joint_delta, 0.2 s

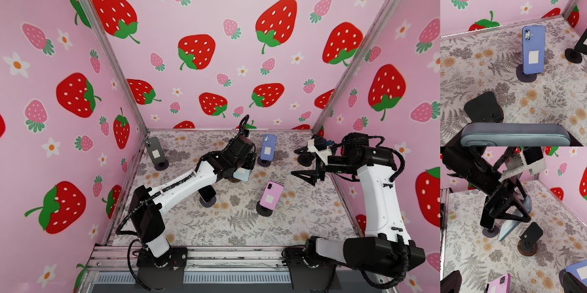R joints -14 75 85 -85 -67 -75, 249 -208 357, 33 87 -37, 94 -34 3, 95. L joints -51 97 90 -31 -16 -22, 344 -37 274, 69 -40 -61, -41 -91 13, 72. Camera -114 70 888, 63 0 -77, 0 -100 0

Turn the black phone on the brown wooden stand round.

R498505492482489492501 L483588610357376380489
